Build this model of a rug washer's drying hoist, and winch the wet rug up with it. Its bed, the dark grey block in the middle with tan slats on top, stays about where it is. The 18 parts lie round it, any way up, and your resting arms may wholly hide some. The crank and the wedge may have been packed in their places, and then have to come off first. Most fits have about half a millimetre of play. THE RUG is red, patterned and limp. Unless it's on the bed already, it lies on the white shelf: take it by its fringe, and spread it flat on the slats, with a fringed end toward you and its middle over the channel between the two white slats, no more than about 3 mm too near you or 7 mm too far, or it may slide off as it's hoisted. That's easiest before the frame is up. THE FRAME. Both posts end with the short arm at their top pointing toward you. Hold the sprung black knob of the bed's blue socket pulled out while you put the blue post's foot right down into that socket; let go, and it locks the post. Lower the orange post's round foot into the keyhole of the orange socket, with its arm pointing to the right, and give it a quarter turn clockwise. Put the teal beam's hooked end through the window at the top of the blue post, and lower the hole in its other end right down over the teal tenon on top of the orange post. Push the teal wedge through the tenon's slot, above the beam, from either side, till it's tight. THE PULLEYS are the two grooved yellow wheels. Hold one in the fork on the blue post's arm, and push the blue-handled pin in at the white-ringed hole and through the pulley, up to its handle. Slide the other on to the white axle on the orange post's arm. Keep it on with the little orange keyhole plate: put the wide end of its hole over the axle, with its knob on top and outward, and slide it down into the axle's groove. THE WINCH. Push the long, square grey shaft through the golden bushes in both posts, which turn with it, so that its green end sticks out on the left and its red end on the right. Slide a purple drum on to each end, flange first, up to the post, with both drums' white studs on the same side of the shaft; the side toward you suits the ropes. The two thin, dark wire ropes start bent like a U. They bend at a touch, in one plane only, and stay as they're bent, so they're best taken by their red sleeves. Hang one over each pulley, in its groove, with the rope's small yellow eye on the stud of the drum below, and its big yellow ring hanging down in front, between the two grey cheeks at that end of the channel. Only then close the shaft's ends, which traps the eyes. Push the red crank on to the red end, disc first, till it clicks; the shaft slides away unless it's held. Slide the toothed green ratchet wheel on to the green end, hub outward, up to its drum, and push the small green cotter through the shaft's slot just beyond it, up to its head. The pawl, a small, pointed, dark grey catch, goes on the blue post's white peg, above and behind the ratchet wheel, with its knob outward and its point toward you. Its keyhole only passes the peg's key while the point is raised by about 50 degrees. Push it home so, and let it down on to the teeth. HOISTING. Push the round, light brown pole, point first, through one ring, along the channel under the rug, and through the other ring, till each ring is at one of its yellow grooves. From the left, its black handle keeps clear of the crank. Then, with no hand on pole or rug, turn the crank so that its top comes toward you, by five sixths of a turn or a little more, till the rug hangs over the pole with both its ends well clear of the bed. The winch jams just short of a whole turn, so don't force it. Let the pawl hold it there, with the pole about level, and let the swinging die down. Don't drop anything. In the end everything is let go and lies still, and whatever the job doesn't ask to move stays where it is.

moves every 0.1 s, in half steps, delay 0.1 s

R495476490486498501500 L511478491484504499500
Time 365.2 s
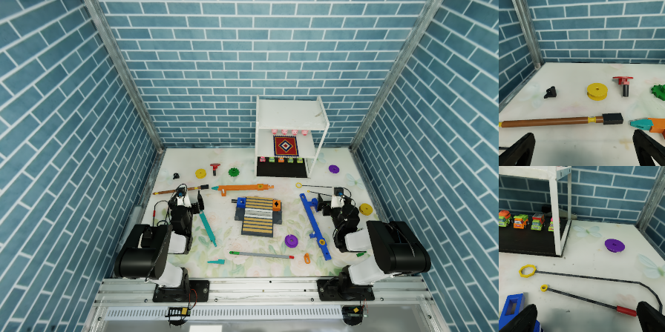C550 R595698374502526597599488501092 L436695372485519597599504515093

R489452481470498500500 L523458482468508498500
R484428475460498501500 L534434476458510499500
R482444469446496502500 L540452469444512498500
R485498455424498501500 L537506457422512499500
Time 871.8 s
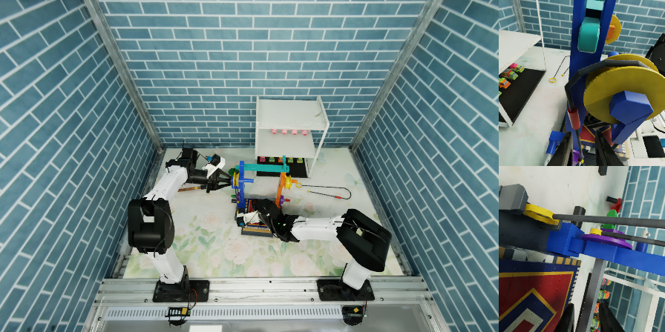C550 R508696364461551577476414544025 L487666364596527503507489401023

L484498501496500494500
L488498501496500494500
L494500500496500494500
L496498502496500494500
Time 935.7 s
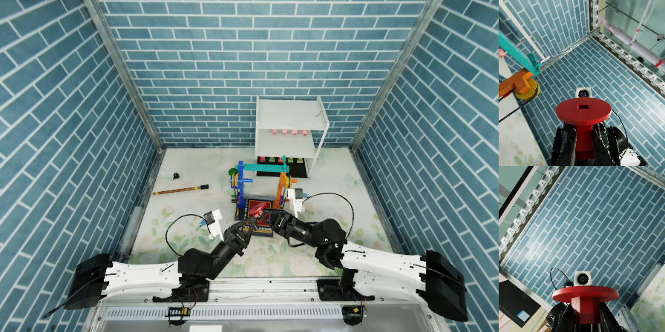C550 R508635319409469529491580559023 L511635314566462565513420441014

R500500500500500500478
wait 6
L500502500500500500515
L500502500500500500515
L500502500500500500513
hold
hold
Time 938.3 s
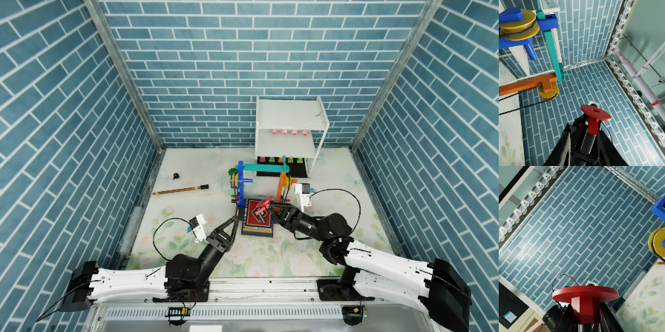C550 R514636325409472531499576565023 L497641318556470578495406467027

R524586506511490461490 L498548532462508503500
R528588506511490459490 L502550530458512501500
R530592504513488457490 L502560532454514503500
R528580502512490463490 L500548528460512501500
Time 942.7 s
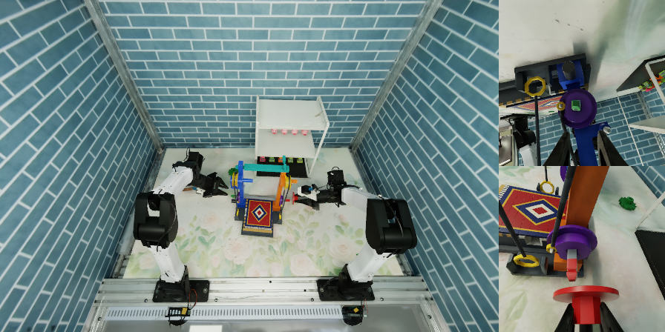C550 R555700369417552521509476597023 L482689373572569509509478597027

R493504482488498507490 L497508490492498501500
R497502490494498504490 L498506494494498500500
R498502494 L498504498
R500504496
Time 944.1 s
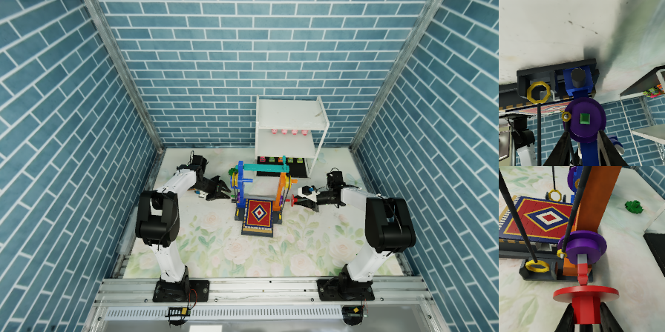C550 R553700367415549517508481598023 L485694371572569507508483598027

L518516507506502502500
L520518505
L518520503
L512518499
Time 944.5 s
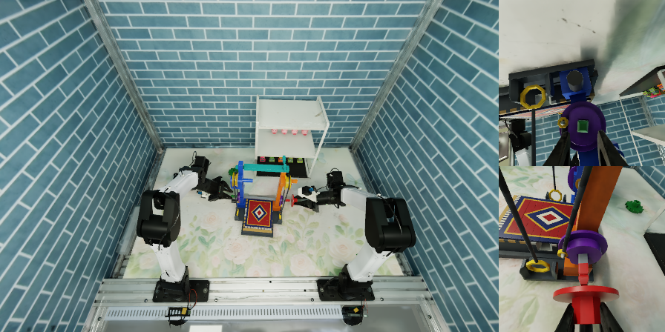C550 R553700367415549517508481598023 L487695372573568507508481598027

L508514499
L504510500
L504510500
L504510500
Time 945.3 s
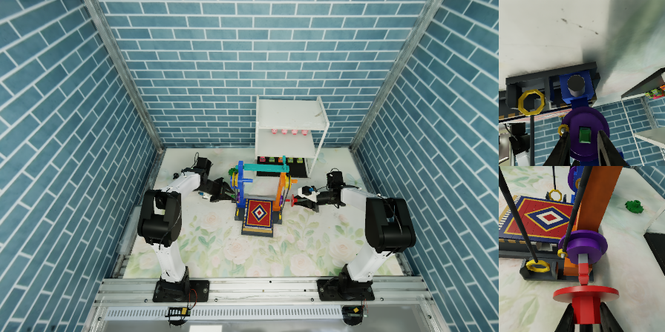C550 R553700367415549517508481598023 L488697372572569507508481598027

hold
hold
hold
hold
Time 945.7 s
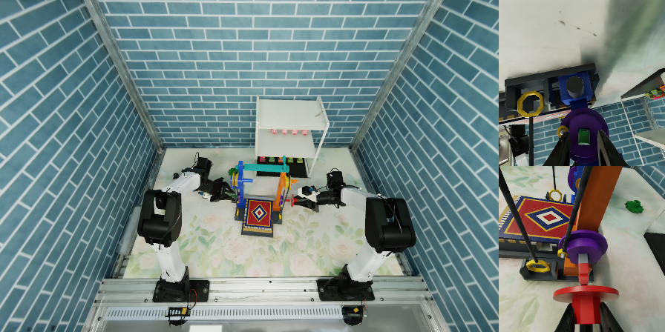C550 R553700367415549517508481598023 L488697372572569508508480598027

L500500500500500500473
L500500500500500500473
L500500500500500500490
L500500498500500500491
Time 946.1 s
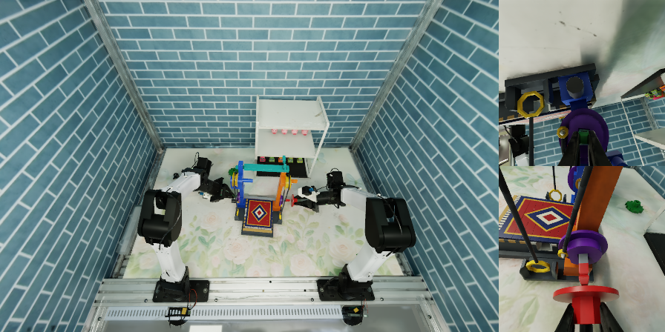C550 R553701367415550517508481598023 L488697372572569508508480598010

L500498500500500500491
L500498500500500500491
L500498500
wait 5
R494500500
R488500499504500500490
R490500499
R492496503
R497488508506500500490
R497488508
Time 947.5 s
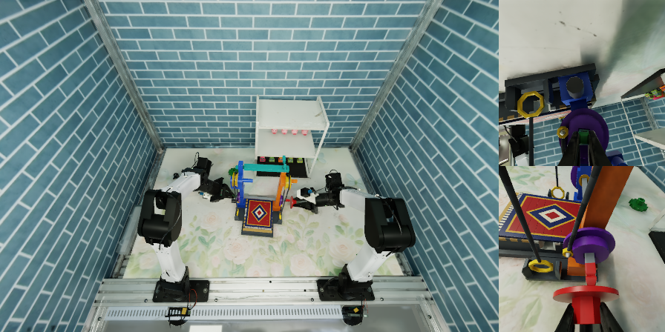C550 R553702366415550516508482598023 L488697372572569508508480598010

R497488508
R497486508
R497486508
R497488508
R499488508
R498490506
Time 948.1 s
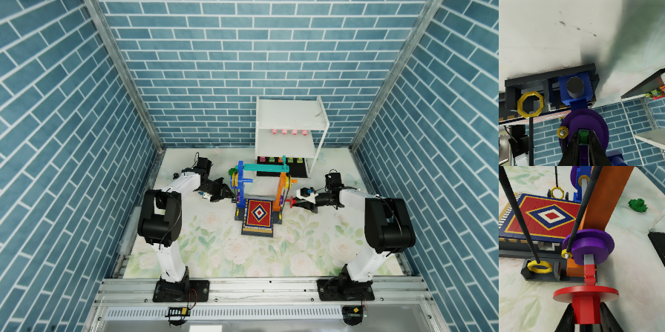C550 R552702366415550516508481598023 L488697372572569508508480598010

R500492506
R500494504
R500498504
hold
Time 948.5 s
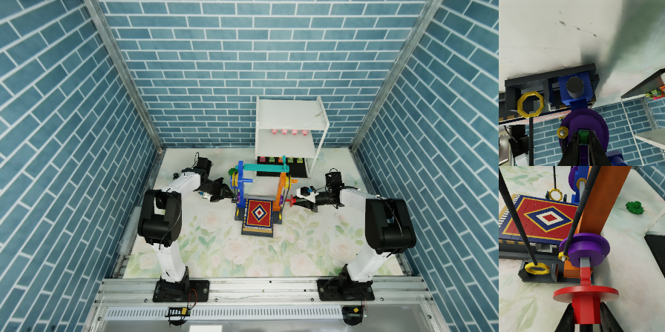C550 R552701367415550517508480598023 L488697372572569508508480598010

hold
hold
R498500498
hold
R496500498
R496500498
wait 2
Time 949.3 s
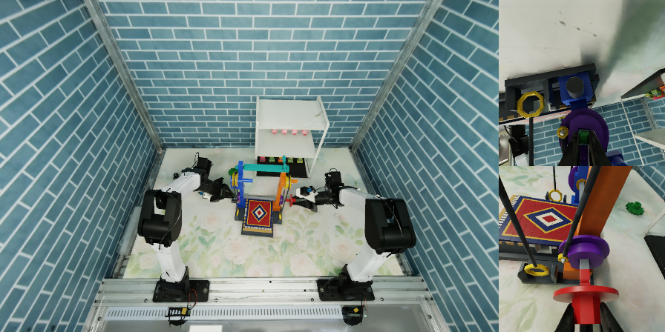C550 R552700367415550517508480598023 L488697372572569508508480598010

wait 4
R500504498
R500504498
R500504498
R500504498
R500504498
R500504498
R500504496
R500506494
R500504494
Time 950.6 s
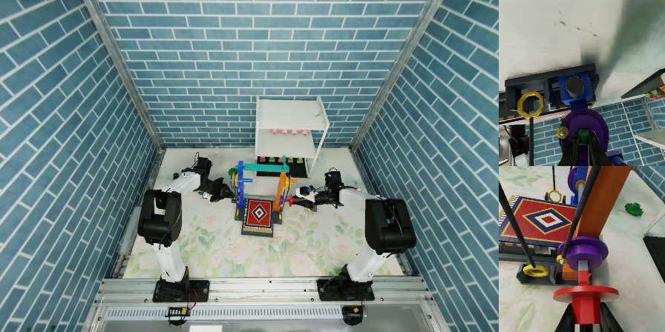C550 R551700367415550517508479597023 L488697372572569508508480598010

R500504496
hold
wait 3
R494498500
R488496503
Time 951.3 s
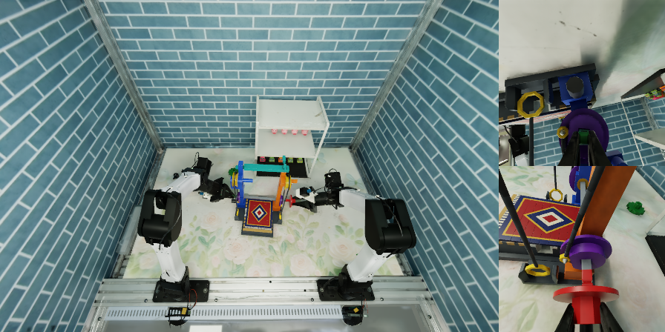C550 R551701367415550517508480598023 L488697372572569508508480598010

R484496503
R484498503
R488498501
R494500500
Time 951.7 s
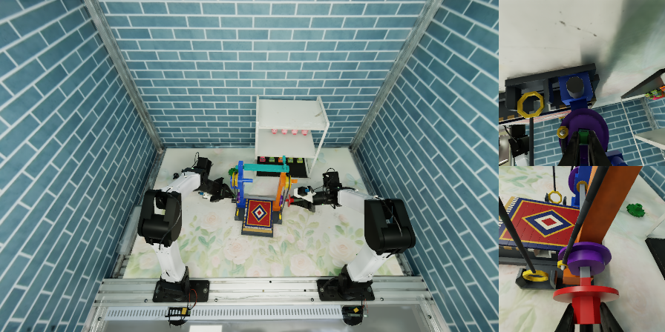C550 R549700367415550517508479597023 L488697372572569508508480598010

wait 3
L504498498500500498491
L508496495500502496491
L512494493500502494491
L516492493499504492491
L519490491499506490491
L523488488499506490491
L527486488499508488491
L529484486499508486491
L533482484499510484491
L537480483499510482491
L541478481499512480491
L543476479499512480491
L547474477499514478491
L551470477498516476491
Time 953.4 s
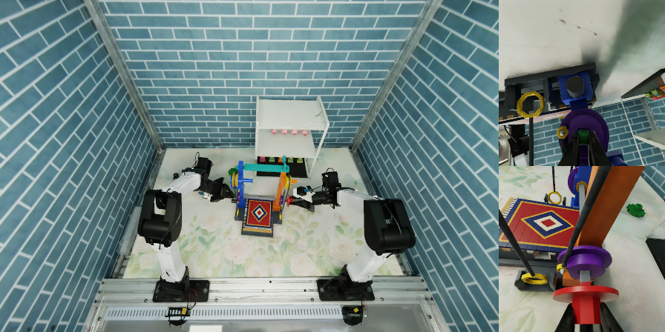C550 R549700367415550517508479598023 L488697372572569508508481598010

L552468474498516474491
L556466474498518472491
L560464472498518472491
L564462470498520470491
L568460469498520468491
L570458467500522466491
R488494497500496504490 L574456465500524464491
R480490493502492506490 L578454463499524462491
R471484490503490510490 L580452463497526462491
R463480486505486512490 L584450460499526460491
R455474485505484516490 L588448460499528458491
R449470481505482518490 L589446458497528456491
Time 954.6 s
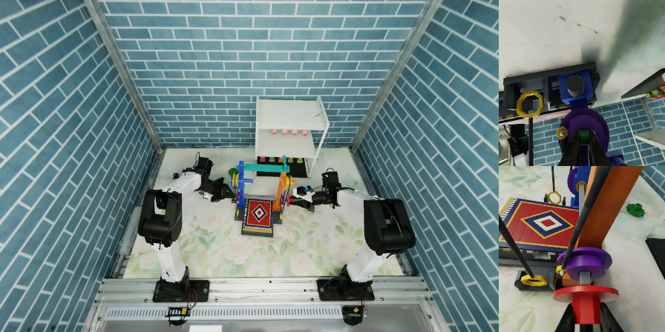C550 R548700367415550517508479598023 L489697372572569508509480598010

R455470483505484518490 L585446458497528456491
R449466481505480520490 L585446458497526456491
R445462480507478522490 L583446458497528456491
R438460478508476524490 L583446458497528456491
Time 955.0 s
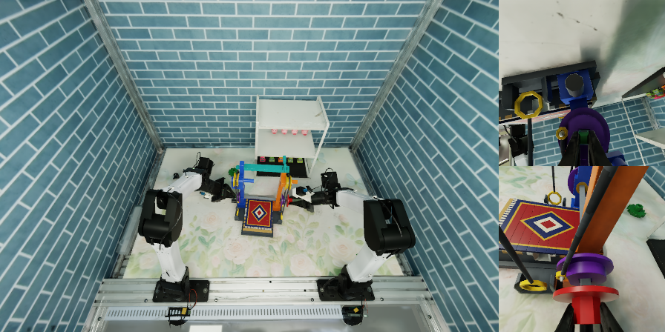C550 R548701367415550517508480598023 L490697372572569508509480598010

R438460478508476524490 L585446458497528456491
R434456476510474525490 L585446458497528456491
R430454473510472525490 L585446458497528456491
R426450471510470527490 L585446458497528456491
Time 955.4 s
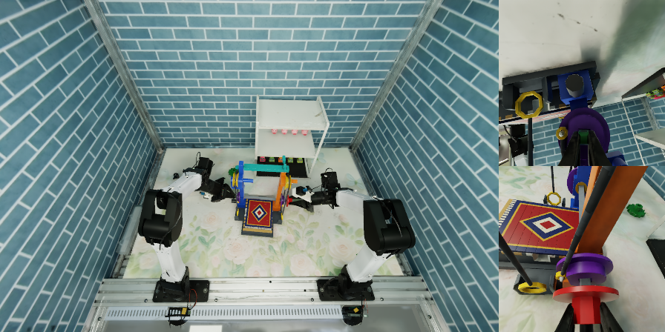C550 R548701367415550518509480598023 L489697372572569508509480598010

R426450471510468527490 L587446458497528456491
R428450471510470527490 L587446458497528456491
R430450471510470527490 L589446458497528456491
R430450471510470527490 L589446458497528456491
R430450471510470527490 L589446458497528456491
R430450471510470527490 L589446458497528456491
R430450471510470527490 L591446458497528456491
R430450471510470527490 L591446458497528456491
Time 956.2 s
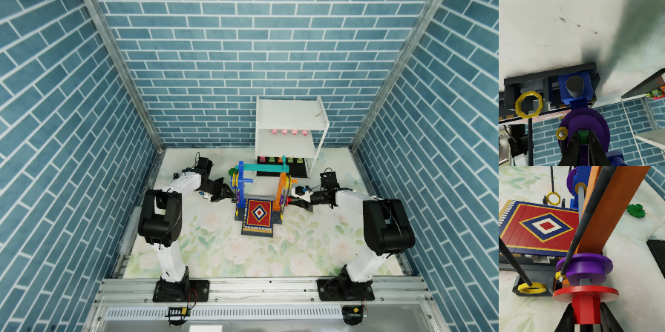C550 R547701367415550518509480598024 L489697372572569508508481598010

R430450471510470527490 L591446458497528456491
R432450470510470527490 L591446458497528456491
R430450471510468527490 L591446458497528456491
R444460476509476521490 L591446458497528456491
R459470483507482518490 L591446458497528456491
R473480490505488512490 L582450460497526460491
R486490495502492506490 L574456465498522464491
R500500500502498500490 L564460468498520468491
R513510507500504494490 L556466472498518472491
R512510505500504494490 L548470475498516476491
R510510505500504496490 L539476479499514480491
R508510505500504496490 L531480482499510484491
R508510505 L521484487499508488491
R508510505 L513490491501506490491
R508510505 L506494496502504494491
R506510504 L498498498502502498491
R506510504 L494500498500500500491
R506510504 L488504501500498502491
R506510504 L486506503502498504491
R506510504 L484508505502496506491
R506508504 L478512505501496508491
R506508504 L476512506501494510491
R506508502 L476512506501496510491
R506508502 L478512505501496508491
R504508502 L478512505501496508491
R504506502 L478512507503496508491
R504508502 L478512507503496508491
R504508502 L478510505501496508491
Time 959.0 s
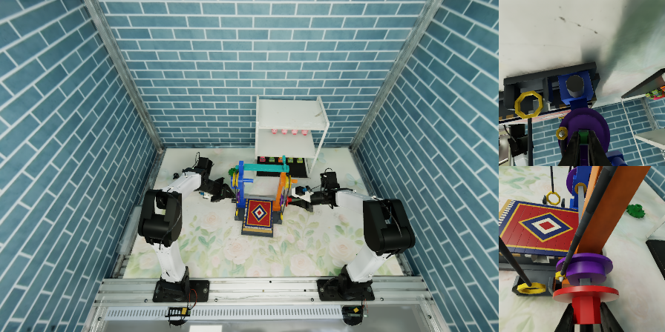C550 R547701367415550518509480597024 L489697372572569508508481598010

R506508502 L478510505501496508491
R506506502 L480510505501496508491
R506508502 L480510505501496508491
R504508502 L482510505501496508491
R504508502 L482510505501496508491
R504506502 L482510505501496508491
R504506502 L482510505501496508491
R500504500498500498490 L486508503500496506491
R494500498500498500490 L490506503500498504491
R490496497500496502490 L494504502
R490496497 L494504502
R492496497 L500502500500500500491
R492496497 L504500498500502498491
R492496497 L506500498
R492496497 L506500498
R492496497 L504500498
R492496497 L506500498
R492496497 L506500498
R494496498 L504500498
R494496498 L504500498
R494496498 L504500498
R496496498 L504500498
R496498498 L506500498
R496498500 L506500498
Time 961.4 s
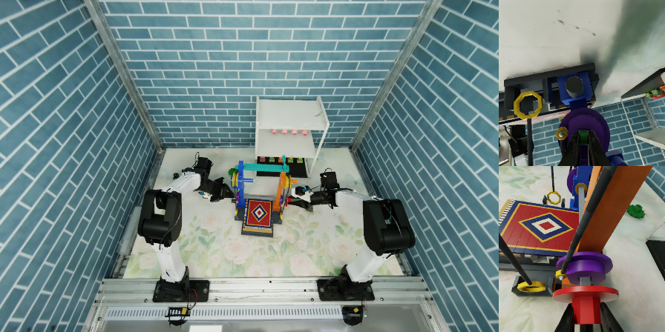C550 R547700367415550518508479597024 L488697372572569508509480598010

L506500498
L504500498
L504500498
L504500498
L504500498
L504500498
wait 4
R492492497500496504490 L506498498
R483486491503492508490 L510496495500502496491
R477482488503490510490 L512494495500502494491
R471476484505486514490 L516492493499504492491
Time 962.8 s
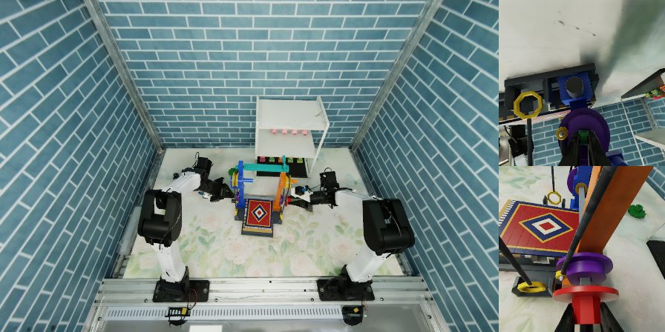C550 R547700367415550517508480598024 L488697372572569508509480598010

R465470482505484516490 L519490491499506490491
R458464479505480520490 L523488488499506490491
R452458475507478522490 L527486486499508488491
R448454471508476526490 L533482486499508486491
R444448468508474528490 L537480483499510484491
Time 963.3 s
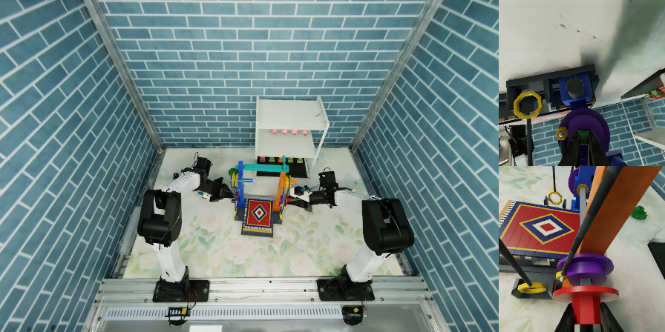C550 R546700367415550517507479598024 L487697372572569508509480598010

R437442464508470532490 L543478481499510482491
R433436460508468534490 L549476479499512480491
R429432457510466535490 L553474478497512478491
R429432459508466536490 L557472476496514476491
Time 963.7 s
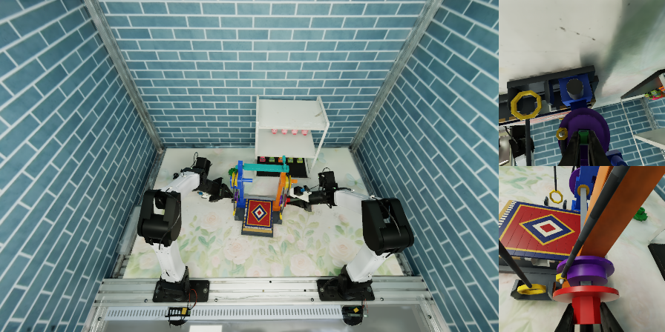C550 R545700367415550517507479597024 L487697372572569508509480598010

R431432459508466536490 L560468474496514474491
R433432458508466536490 L566466472496516474491
R433432458508466536490 L570464469496518472491
R433432458508466536490 L574462469496518470491
R433432458508466536490 L576460467496520468491
R433432458508466536490 L580458465496520466491
R433432458508466536490 L584456462496522464491
R433432458508466536490 L588454462495522462491
R433432458508466536490 L592450460495524462491
R433432458508466536490 L595448458495526460491
R433432458508466536490 L599446455495526458491
R433432458508466536490 L603444455495528456491
R433434458508466536490 L605442453495528454491
R433432458508466536490 L609440451495530452491
R433432458508466536490 L613438448495530450491
R433432458508466536490 L617434448495532450491
R433432458508466536490 L621432446495532448491
R433432458508466536490 L621432446495532448491
R433432458508466536490 L621434446495532448491
R433432458508466536490 L619434446495532448491
R433432458508466536490 L621434446495532448491
R433432458508466536490 L621434446495532448491
R433432458508466536490 L621434446495532448491
R433432458508466536490 L619434446495532448491
R433432458508466536490 L619434446495532448491
R433432458508466536490 L621432446495532448491
R433432458508466536490 L621434446495532448491
R433432458508466536490 L619434446495532448491
R433432458508466536490 L621434446495532448491
R433432458508466536490 L621434446495532448491
R500500500500500500490 L500500500500500500491
hold
R498496498 L506498498
R498496496 L506498498
R502498498500500500490 L502500498500500500491
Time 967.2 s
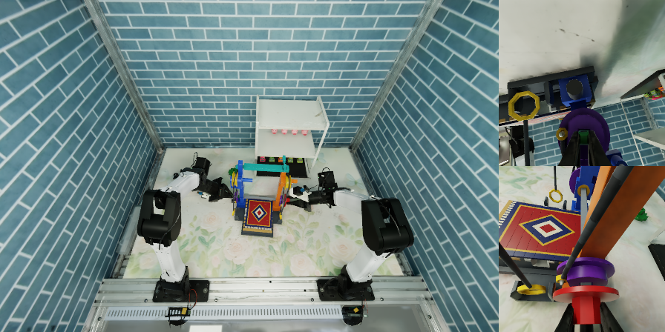C550 R545700367415550517507479598024 L487697372572569508509480598010

R506500500498502500490 L496502500500498502491
R508500499 L494504500
R512502501498506498490 L490506501498496504491
R518504501496508496490 L486508501498496506491
R518504501496508496490 L488508501498496506491
R518504501496506496490 L488508501498496506491
R516504501496506496490 L488508503498496506491
R516502501498506496490 L488508503498496506491
R516502501498506496490 L488508503498496506491
R516502501498506496490 L488508503500496506491
R514502501498506498490 L488508503500496506491
R514502501498506498490 L488508503500496506491
R512502501 L490508503498496506491
R510502501 L490508501498496506491
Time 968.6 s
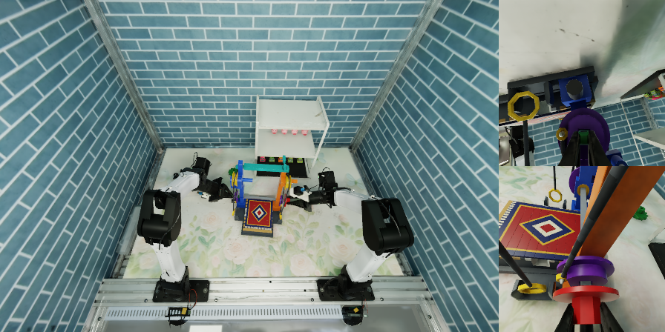C550 R546700367415550517507479598024 L487697372572569508509480598010

R510502501 L490508501498496506491
R510502501 L490506501498496506491
R504498498500502500490 L494506500498498504491
R500494496500500502490 L498504498498498502491
R494490494502498504490 L500502498500500500491
R492488495502496506490 L502500498
R492488495 L508498495498502498491
R494490494 L514496493498502496491
R494490494 L516496493498504494491
R494490494 L516494495500504494491
R494490494 L514496493500502494491
R494490494 L516496493500502494491
R494490494 L514496493498502494491
R494492494 L514496493498502494491
R494492494 L514496493498502494491
R494492494 L512496493
R494492494 L510496493
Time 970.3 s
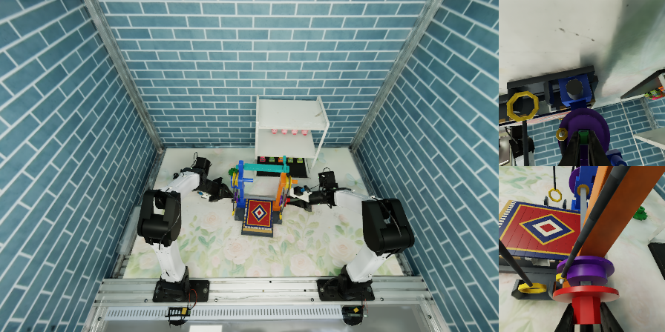C550 R546700367415550517507479598024 L487697372572569508509479597010

R494492496 L508496495
R494494496 L508496495
R494494496 L508496495
R494494496 L508496495
R494494496 L508498495
R496494498 L506496496
R496494498 L506498496
R496494498 L506498496
R496494498 L506498496
R496494498 L506496496
R498494498 L506498496
R498494498 L506498496
R498494500 L506498496
R498494500 L506498496
R498494500 L506498496
R498494500 L506498496
R498494500 L506496496498502498514
R498496500 L506498496498502498508
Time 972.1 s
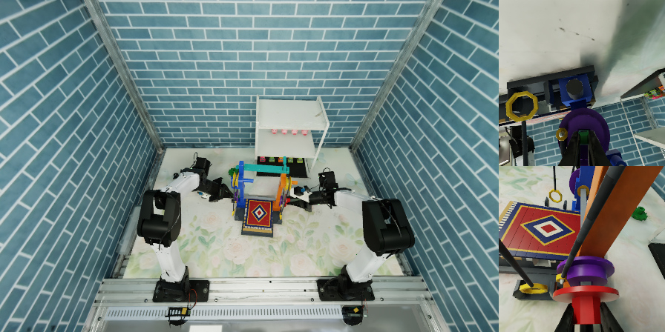C550 R546700367415550517507479598024 L487697372572569508508479597010

R498496500 L508496495498502498506
R498496500 L508494497
R498496500 L508492499502504496500
R498496500 L506492502502504496500
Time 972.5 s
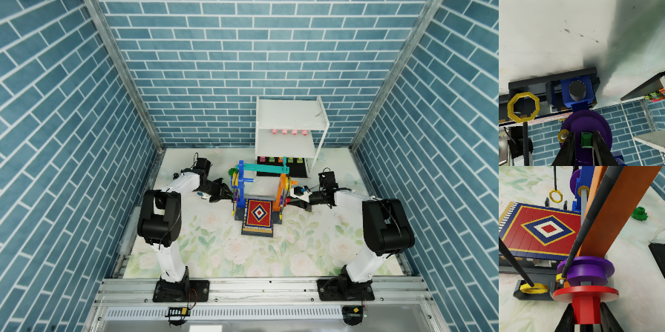C550 R546700367415550517507480598024 L487698372571570508508481598018

R498496500 L506492502504504496500
R498496500 L510492501502504496500
R498496500 L514492501
R498496500 L518494503
R498496500 L518494505
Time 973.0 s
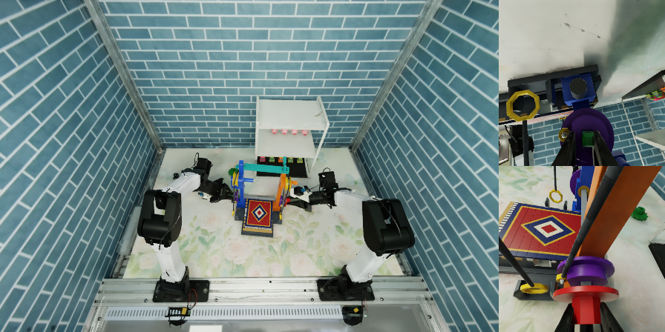C550 R546700367415550517507480598024 L488698371572569507508481598018

R498496500 L520494505
R498496500 L520494505
R498496500 L516496505
R498496500 L510496505
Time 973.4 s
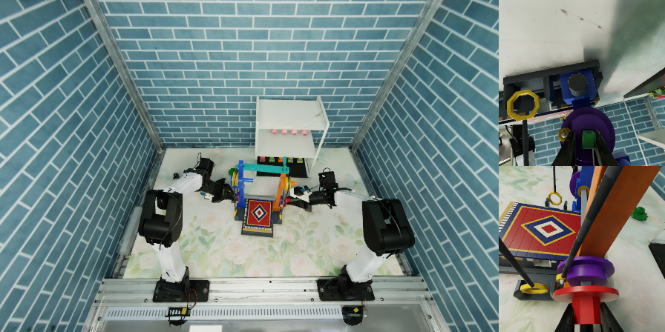C550 R546700367415550517507480598024 L490697371572569507510480598018

R498496500 L506496504
R498496500 L504498504
R498496500 L504496504
L504498504
R498496500 L504496504
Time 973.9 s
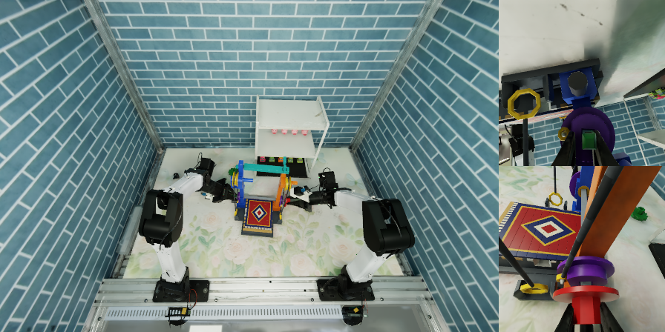C550 R546700367415550517507480598024 L491697371572569507509481598018

L504498504
L504498504
L504498504
L502498504
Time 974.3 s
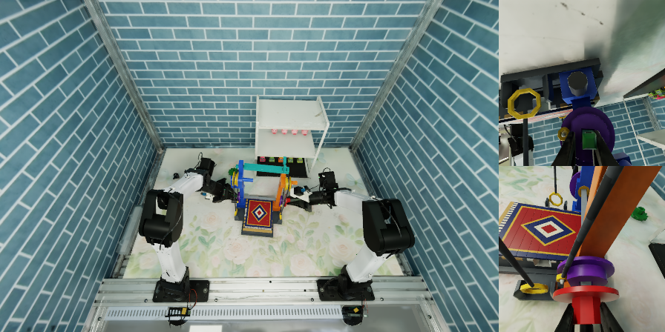C550 R546700367415550517507480598024 L491697371572569507509481598018

L502498502
L502498502
L502498502
L502498502
L502498502
L502498502
L502498502
L502498502
L502498502
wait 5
R498500502
R496504502
R496504502
R496504502
R496504502
R496504502
R496504502
R496502502
R496502502
R498502502
hold
hold
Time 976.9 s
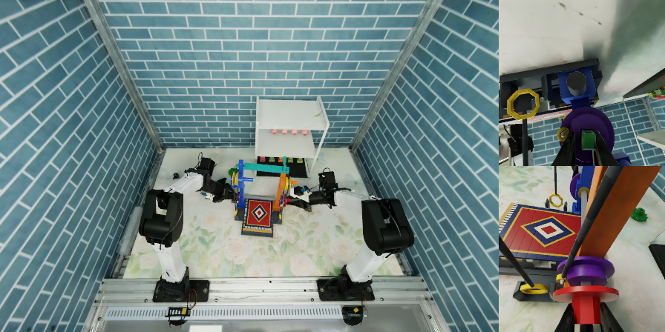C550 R545700367414549516507480598024 L491697371572569507509481598018

R494504502
R488506503
R486508503
R486508503
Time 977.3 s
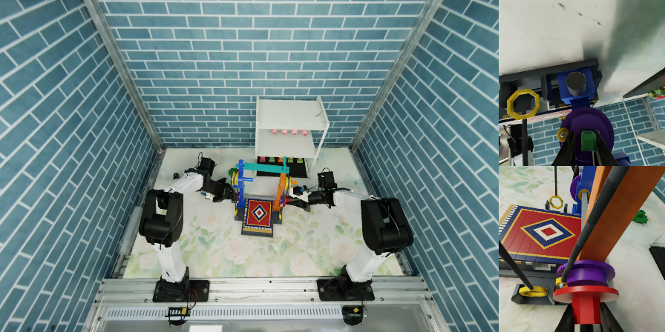C550 R544700367414548516506479598024 L491697372572569507509481598018

R488508503
R488508503
R500500500500500500490
hold
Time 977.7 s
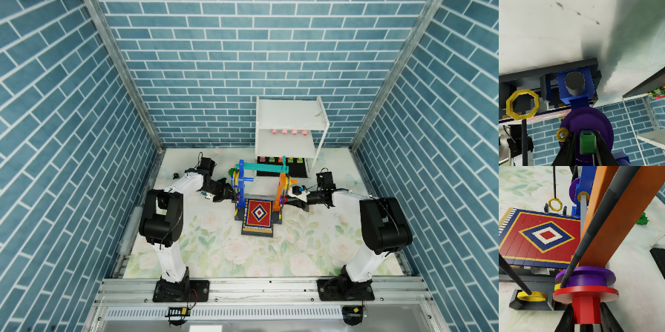C550 R543700367413547516507481598024 L491697372572569507509481598018

R502500500
hold
R504500500
R506500500
R508500497
R510500497
R512500499
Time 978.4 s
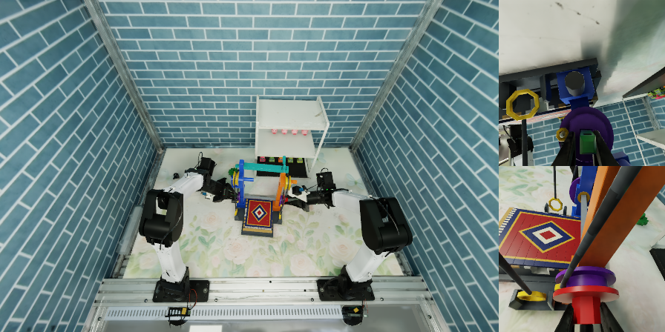C550 R543700367413547516507480598024 L491697372572569507509481598018

R512500499
R512500499
R512500499
R510500499
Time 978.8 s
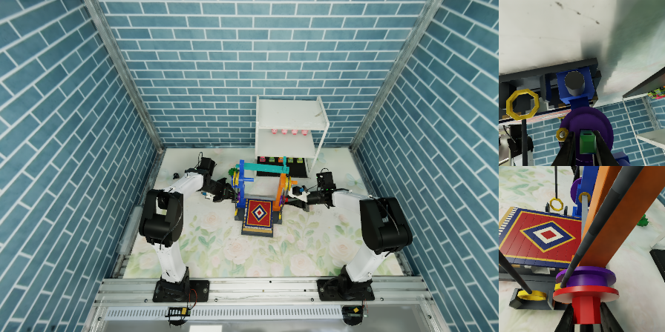C550 R543700367413547516506479598024 L491697372572569507509480598018

R510500499
R508500499
R508500497 L488486497
R506500500 L476474496
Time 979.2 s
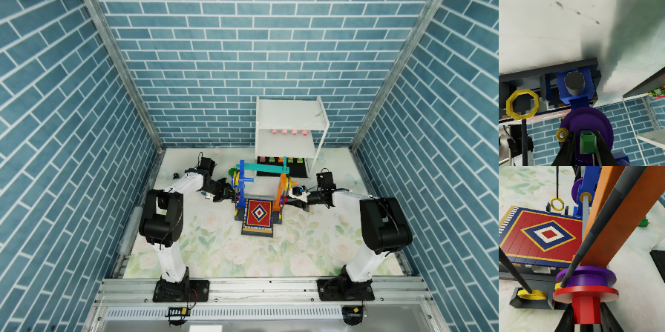C550 R543700367413547516506478597024 L491697372572569507509481598018

R506500500494502500490 L478474495
R506504500490504501490 L467472492
R506506500488504501490 L461474489
R506506500488504499490 L457472487
